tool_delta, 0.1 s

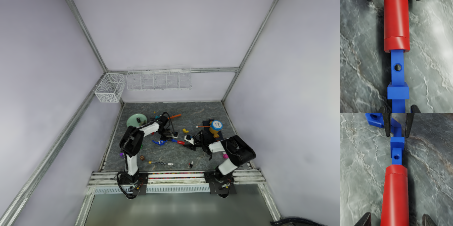R 118 862 358, -84 48 24, 27 -3 96, 47. L -6 854 390, 51 85 -13, -28 2 -96, 21. Camera 889, -1 78 62, 100 1 0

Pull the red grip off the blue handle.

R498502509499499501501 L496500508500497499499
